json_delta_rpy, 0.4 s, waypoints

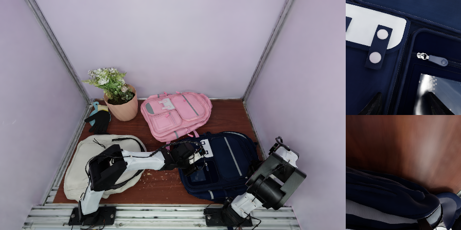R 165 -440 51, -2 26 -97, -100 -5 1, 21. L 235 -167 48, 24 -58 -78, -92 -38 0, 57. Camera -120 -71 876, 64 2 -77, 1 -100 -1

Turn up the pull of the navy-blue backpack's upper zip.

{"right": {"position": {"x": 0.8, "y": -2.7, "z": -1.3}, "rotation": {"roll": -0.6, "pitch": 0.0, "yaw": 0.1}, "grip": 0.00}, "left": {"position": {"x": -8.7, "y": 15.0, "z": -24.3}, "rotation": {"roll": 4.5, "pitch": 2.1, "yaw": -0.2}, "grip": 0.65}}
